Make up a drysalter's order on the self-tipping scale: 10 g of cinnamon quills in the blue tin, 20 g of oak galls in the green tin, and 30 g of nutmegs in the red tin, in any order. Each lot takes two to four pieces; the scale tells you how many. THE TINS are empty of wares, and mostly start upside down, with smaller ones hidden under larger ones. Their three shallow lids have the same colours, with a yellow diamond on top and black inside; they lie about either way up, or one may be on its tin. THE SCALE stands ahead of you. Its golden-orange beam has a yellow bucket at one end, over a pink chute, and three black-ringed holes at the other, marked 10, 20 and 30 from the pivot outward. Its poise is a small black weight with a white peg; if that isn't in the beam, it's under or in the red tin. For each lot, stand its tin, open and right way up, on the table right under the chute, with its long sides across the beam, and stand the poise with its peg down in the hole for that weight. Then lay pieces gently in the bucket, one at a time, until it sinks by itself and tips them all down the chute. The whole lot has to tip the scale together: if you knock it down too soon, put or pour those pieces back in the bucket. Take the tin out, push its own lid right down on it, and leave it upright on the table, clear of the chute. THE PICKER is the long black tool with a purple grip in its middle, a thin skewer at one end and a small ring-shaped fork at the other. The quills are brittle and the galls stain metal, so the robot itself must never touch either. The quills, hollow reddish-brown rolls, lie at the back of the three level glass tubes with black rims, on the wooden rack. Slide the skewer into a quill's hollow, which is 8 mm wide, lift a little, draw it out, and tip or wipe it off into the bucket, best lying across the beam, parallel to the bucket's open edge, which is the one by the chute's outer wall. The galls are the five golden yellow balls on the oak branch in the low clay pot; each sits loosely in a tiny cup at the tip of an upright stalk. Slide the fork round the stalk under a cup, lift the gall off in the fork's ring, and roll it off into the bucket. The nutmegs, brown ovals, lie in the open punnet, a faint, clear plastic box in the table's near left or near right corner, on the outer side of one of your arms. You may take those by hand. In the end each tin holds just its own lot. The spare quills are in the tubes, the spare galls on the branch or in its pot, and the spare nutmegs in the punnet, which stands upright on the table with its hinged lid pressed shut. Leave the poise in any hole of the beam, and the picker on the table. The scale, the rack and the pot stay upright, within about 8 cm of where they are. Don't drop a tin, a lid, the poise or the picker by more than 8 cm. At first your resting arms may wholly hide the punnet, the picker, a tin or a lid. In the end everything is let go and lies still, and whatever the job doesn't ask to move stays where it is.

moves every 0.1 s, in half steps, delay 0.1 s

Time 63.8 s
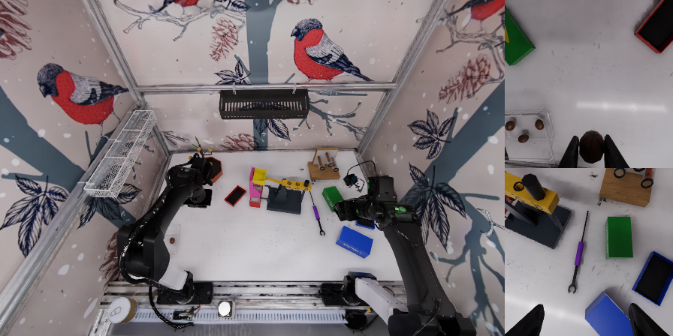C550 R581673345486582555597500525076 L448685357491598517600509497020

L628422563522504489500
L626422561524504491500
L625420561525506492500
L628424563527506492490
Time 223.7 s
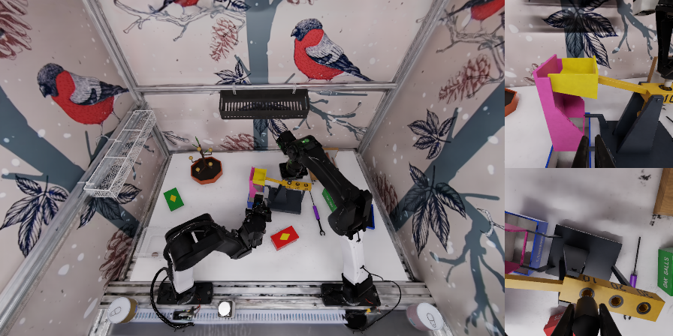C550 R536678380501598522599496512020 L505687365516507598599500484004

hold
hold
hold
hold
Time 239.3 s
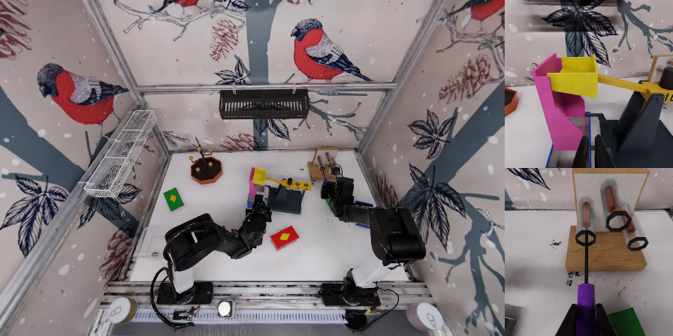C550 R583702394500548588600500500015 L505688365516507598599500484004

R498502526
R500504528
R498504528
R498506526
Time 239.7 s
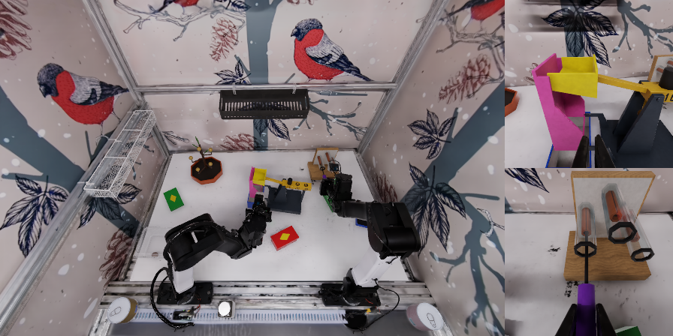C550 R583703399500548588600500500015 L505688365516507598599500484004

R498510516494500501490
R499510510490500501490
R500504502488500500490
R499500496486500500490
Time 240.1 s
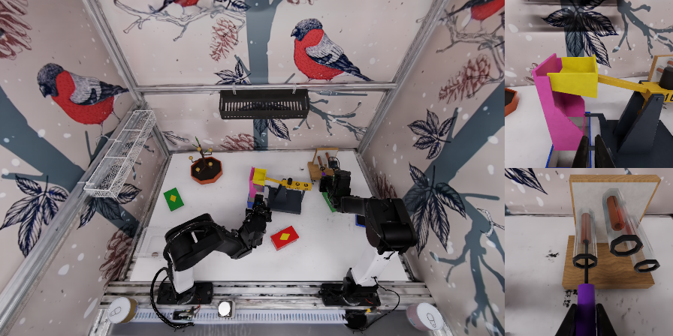C550 R583702402500549587600500500015 L505688365516507598599500484004

R499494492488500500490
R499484492492500501490
R500484488
R500482486500500500490
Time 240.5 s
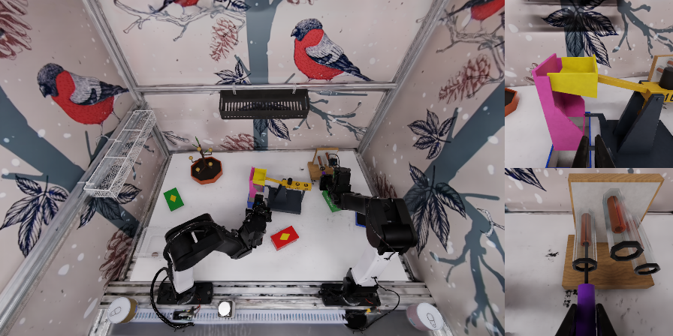C550 R583702403500553585600500500015 L505688365516507598599500484004

R500484488
R499484490
R499488490
R499488490
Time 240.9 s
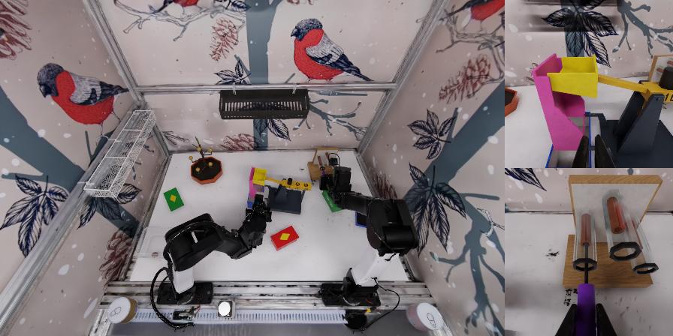C550 R583701402500553585600500500015 L505688365516507598599500484004

R499488490
R499488490
R499490492
R499496494
hold
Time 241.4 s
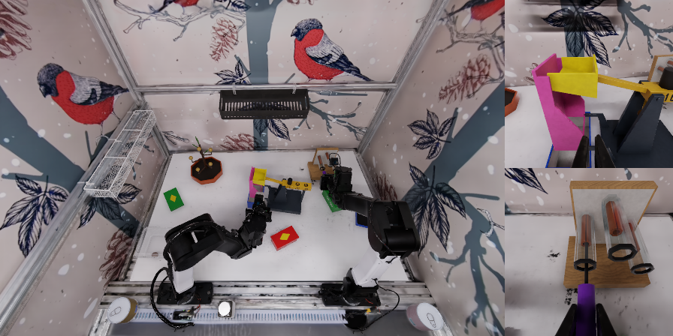C550 R583700401500552585600500500015 L505688365516507598599500484004

hold
hold
R498500498
hold
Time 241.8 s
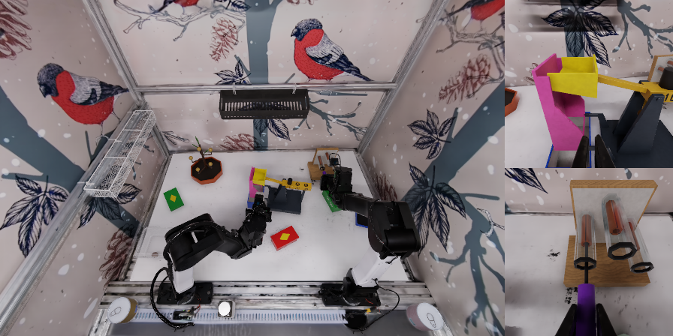C550 R583700401500553585600500500015 L505688365516507598599500484004

R499500494
R499500492
R500500488
R500500488
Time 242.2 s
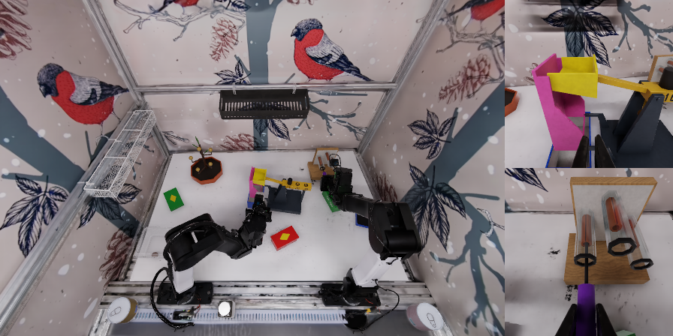C550 R583700399500553585600500500015 L505688365516507598599500484004

R500498488
R500498488
R500496488
R499496490
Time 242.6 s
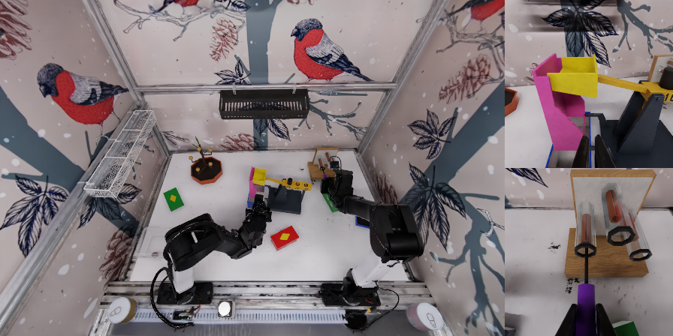C550 R583701397500554584600500500015 L505688365516507598599500484004

R499494492
R499494492
R499494492
R499492492
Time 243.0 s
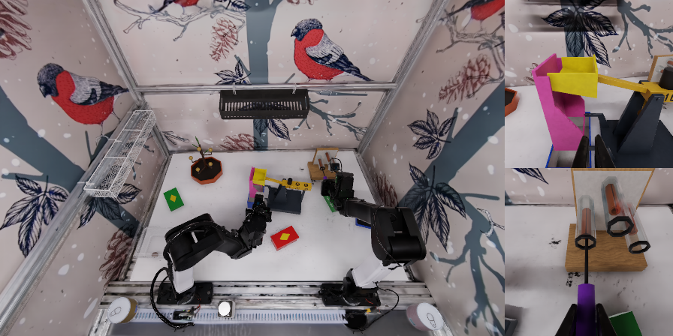C550 R583701394500554584600500500015 L505688365516507598599500484004

R499492492
R499492492
R499494492
R501494494
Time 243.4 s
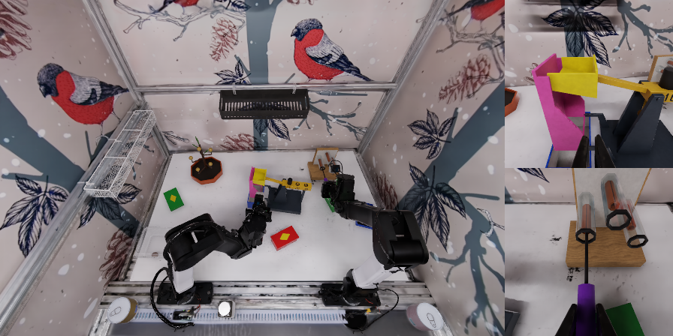C550 R583701392500554584600500500015 L505688365516507598599500484004

R500494498
R500494500
R499494504
R501494504
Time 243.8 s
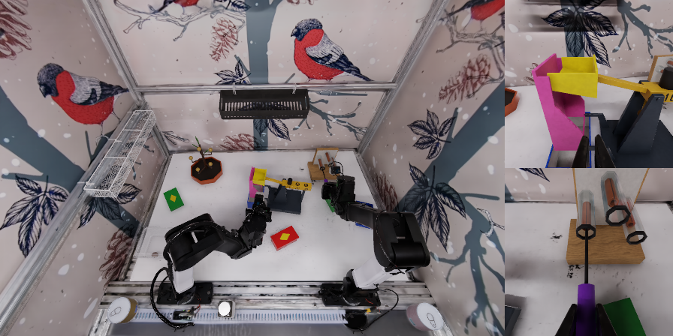C550 R583701390500554584600500500015 L505688365516507598599500484004

R501494506
R499494506
R501496504
hold
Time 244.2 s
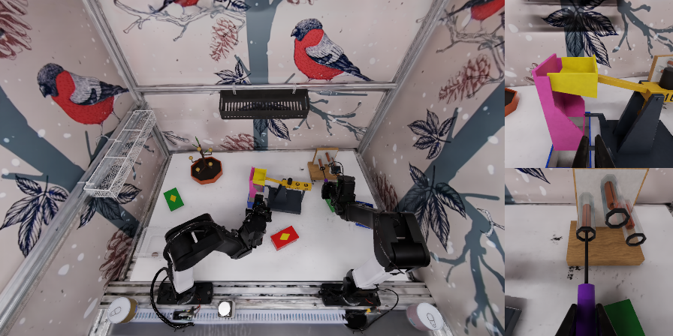C550 R583701391500553585600500500015 L505688365516507598599500484004

hold
hold
hold
hold
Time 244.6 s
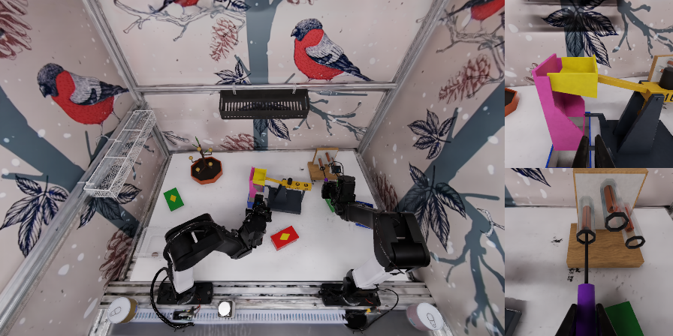C550 R583700391500552586600500500015 L505688365516507598599500484004

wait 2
R500504500
R498504502
R498506500
R498508500
R496508499
R496508499
R497508504
R497508510
R497508518
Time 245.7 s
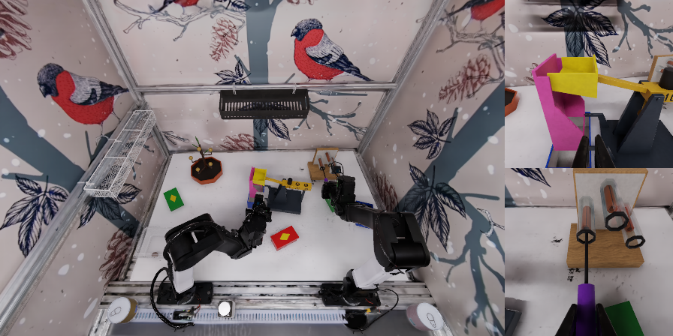C550 R583701391500552585600500500015 L505688365516507598599500484004

R496504526
R497496534
R497494536
R495494536
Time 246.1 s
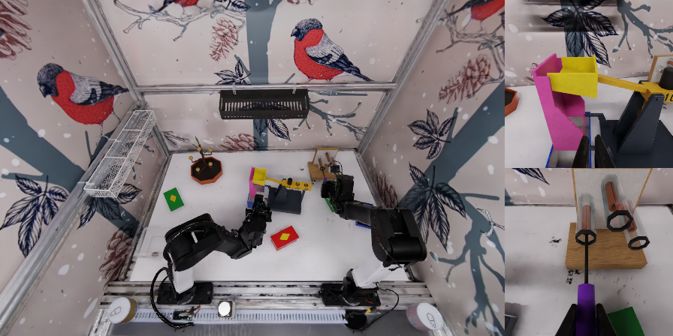C550 R583702394500552585600500500015 L505688365516507598599500484004

R495496536
R495498534498498500490
R495500534
R496500530
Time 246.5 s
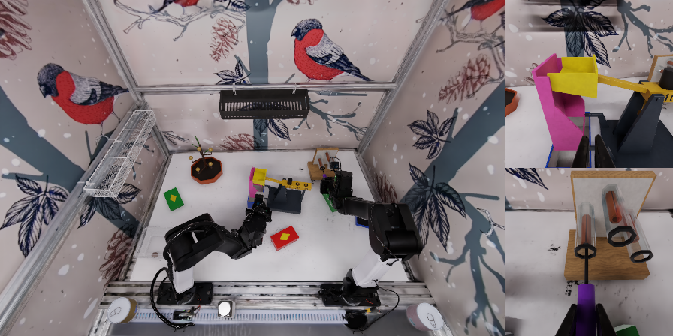C550 R583701399500551586600500500015 L505688365516507598599500484004

R497500524
R496496514
R497490508
R496490501
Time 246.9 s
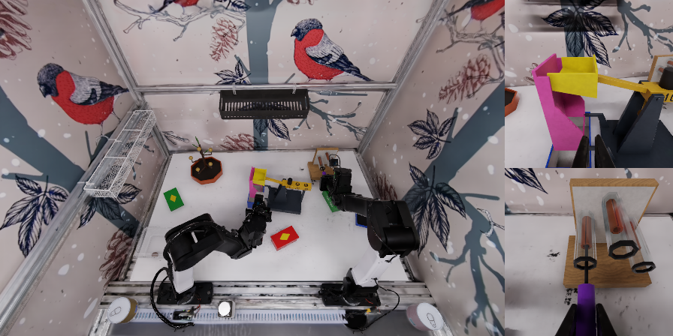C550 R583701402500552586600500500015 L505688365516507598599500484004

R496490497
R496488497
R496486499
R496484499
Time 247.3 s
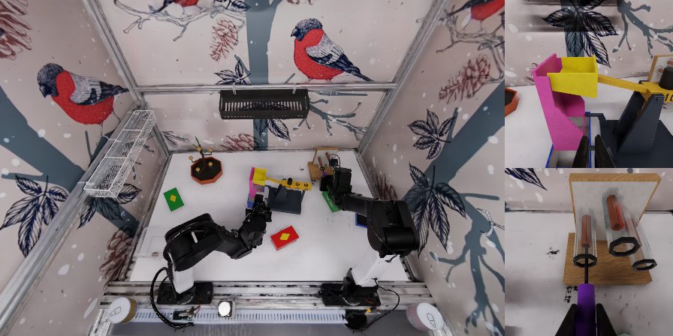C550 R583701401500553585600500500015 L505688365516507598599500484004

R496484501
R496484501
R496484501
R497486504
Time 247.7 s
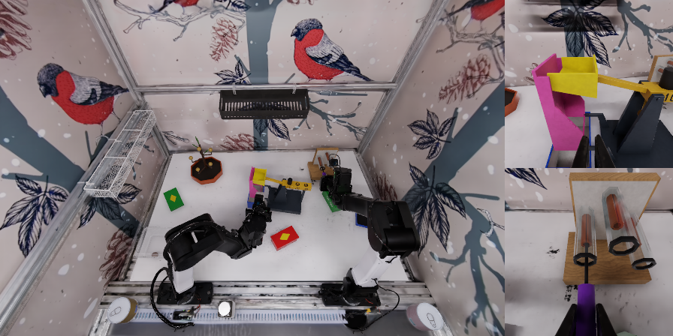C550 R583701401500554584600500500015 L505688365516507598599500484004

R497490504
R497494504
R498498502
hold
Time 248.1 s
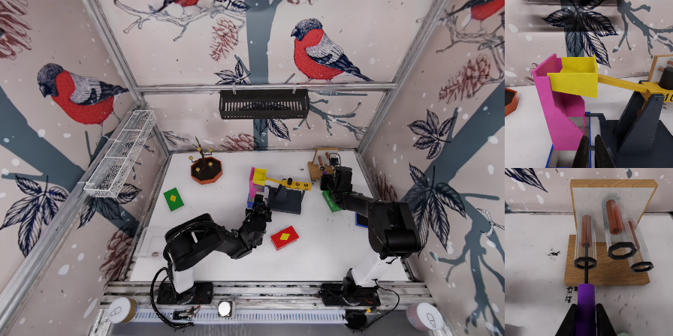C550 R583699401500553585600500500015 L505688365516507598599500484004

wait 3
R498498500
R499498496
R499498494
R499500492
R500500488
R500500486
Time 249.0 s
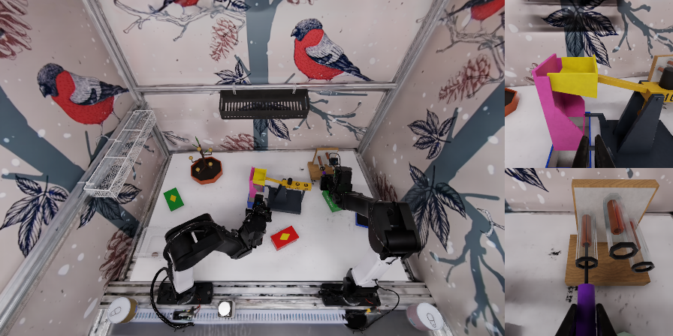C550 R583699401499554584600500501015 L505688365516507598599500484004

R500502484
R500502486
R500502486
R500502486
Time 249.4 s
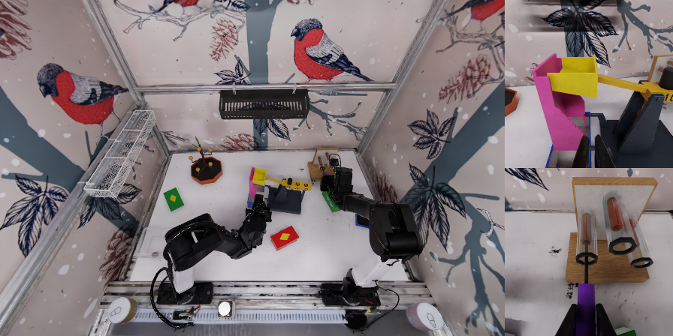C550 R583699399499554584600500501015 L505688365516507598599500484004

R500502486
R500504486
R500504486
R500504486
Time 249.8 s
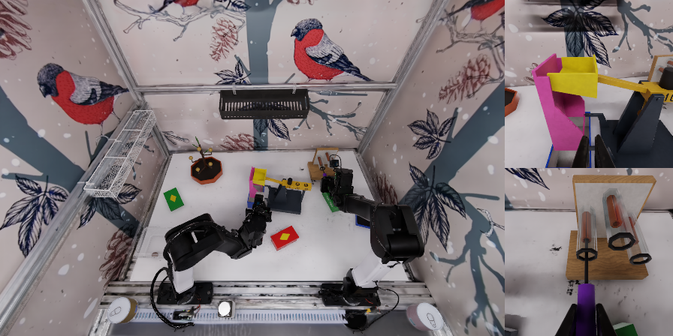C550 R583699398499554584600500501015 L505688365516507598599500484004

R500504486
R500504486
R500504486
R500504486
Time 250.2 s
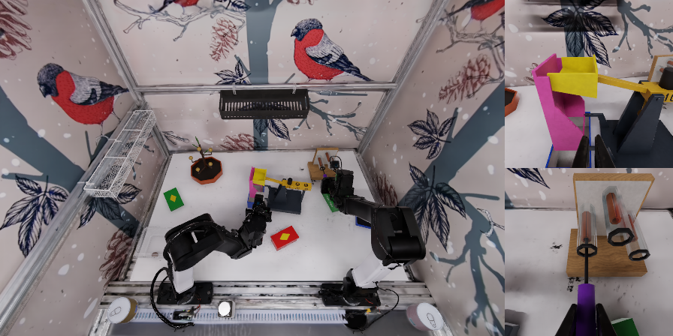C550 R583699396499554584600500501015 L505688365516507598599500484004

R502506486
R502506488
R500506488
R500506486
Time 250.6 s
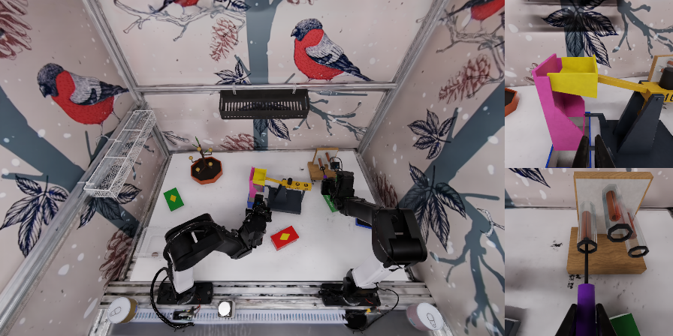C550 R583699395499554584600500501015 L505688365516507598599500484004

R502506484
R500506484
R502506486
R502506486
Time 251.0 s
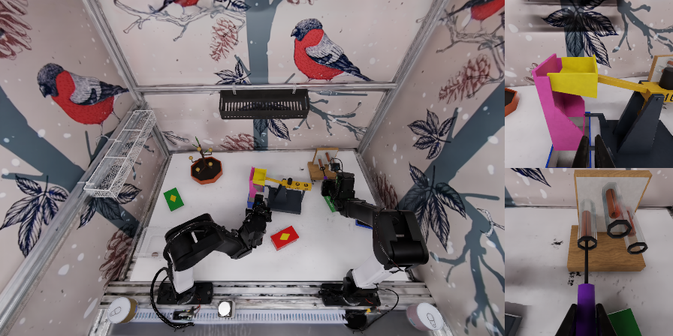C550 R583699393499553584600500501015 L505688365516507598599500484004

R502506486
R502508488
R501508490
R501508492
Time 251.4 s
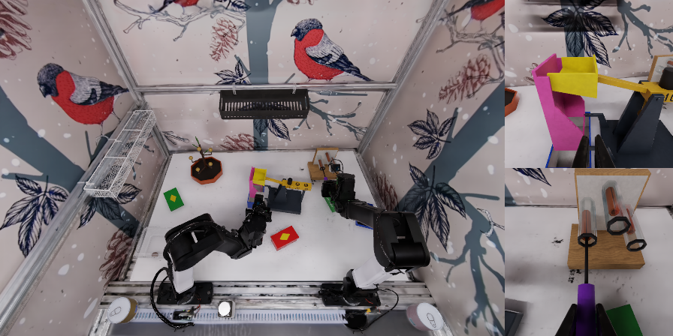C550 R583699392499553585600500501015 L505688365516507598599500484004

R501508492
R501508494
R501506494
R501506496
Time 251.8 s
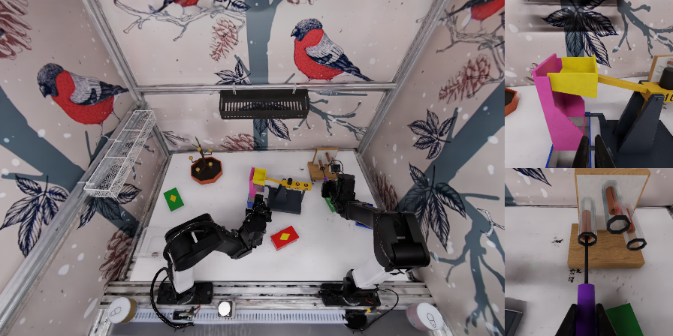C550 R583700392499553585600500501015 L505688365516507598599500484004

R503504496
hold
hold
hold
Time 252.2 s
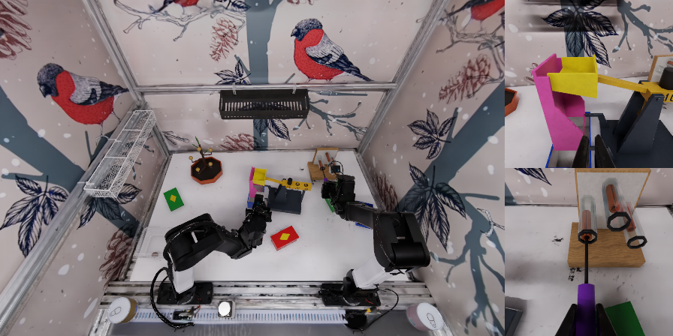C550 R583700391499553585600500501015 L505688365516507598599500484004

hold
R502500498 L500496502503504496500
R503502496 L499490506503504492500
R501502490 L489502508506508485500
R500502486 L476518511507512481500
R501502482 L444556512496514487500
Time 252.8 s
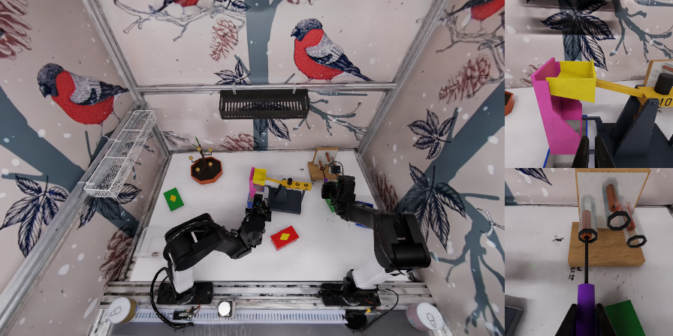C550 R583700390499553585600500501015 L504687366519504598598495481004

R501500482 L422586509486516496500
R503502482 L408586495473514506500
R500502484 L408576480461512515500
R501502482 L427542471459512516500
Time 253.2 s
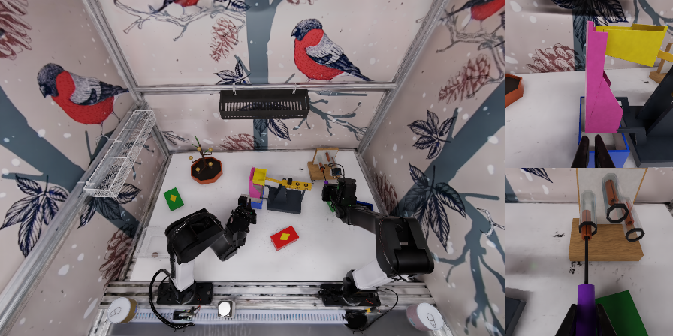C550 R583700387499553585600500501015 L487701366521517596598498479004

R501502478 L440516467461510517500
R502502474 L450514466463508517500
R502502472 L451530461458506522500
R500502472 L448538456456506526500
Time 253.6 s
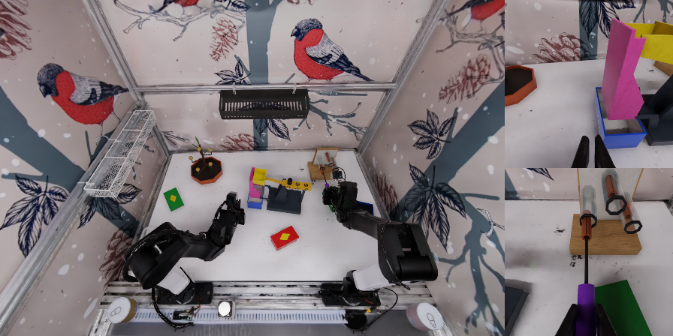C550 R583700383499553585600500501015 L479694363523527593597497477004

R500502472 L446534454456506526500
R500502470498502502490 L444526453456506524500
R500502470 L446518454456508522500
R501502464493508503490 L444510451457508520500
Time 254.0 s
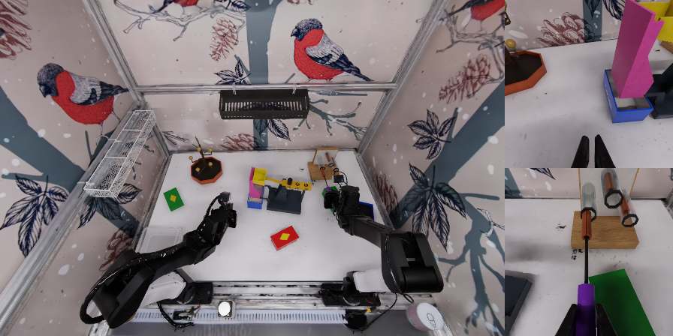C550 R583699378499552586600500501015 L471692358522543587597500475004

R500502456489514506490 L441508445456510522500
R485478451492522513490 L439506436453514519500
R471458447495528519490 L437504432449516519500
R448434454500530530490 L433496432445518514500
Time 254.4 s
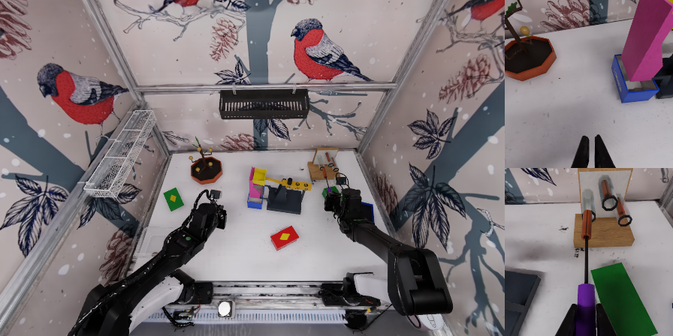C550 R579692372500549587600505497015 L460688352521557579597501474004

R438420467502532539490 L435488430444522512500
R418416482504530545490 L428476441444520510500
R406418492503530547490 L425466449446518508500
R397436489498526544490 L431466460454512507500
